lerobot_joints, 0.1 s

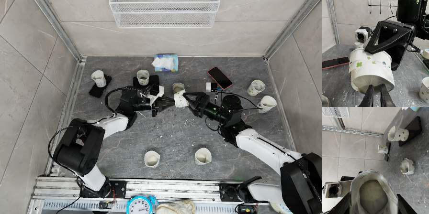R joints 24 86 39 36 -32 78, 356 -52 202, 54 83 -16, 0 -19 -98, 56. L joints -22 105 50 50 63 1, 344 8 191, 9 -100 -4, -99 -9 8, 12. Camera 23 36 842, 42 3 -91, 2 -100 -2
{"right_j1.pos": 24.0, "right_j2.pos": 86.0, "right_j3.pos": 39.4, "right_j4.pos": 35.5, "right_j5.pos": -32.4, "right_j6.pos": 77.7, "right_grip.pos": 61, "left_j1.pos": -22.3, "left_j2.pos": 105.4, "left_j3.pos": 49.7, "left_j4.pos": 50.4, "left_j5.pos": 63.2, "left_j6.pos": 0.7, "left_grip.pos": 13}

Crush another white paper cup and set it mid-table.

{"right_j1.pos": 26.5, "right_j2.pos": 87.7, "right_j3.pos": 39.9, "right_j4.pos": 37.2, "right_j5.pos": -32.2, "right_j6.pos": 79.3, "right_grip.pos": 57, "left_j1.pos": -24.8, "left_j2.pos": 105.9, "left_j3.pos": 52.8, "left_j4.pos": 51.5, "left_j5.pos": 61.9, "left_j6.pos": 0.6, "left_grip.pos": 12}
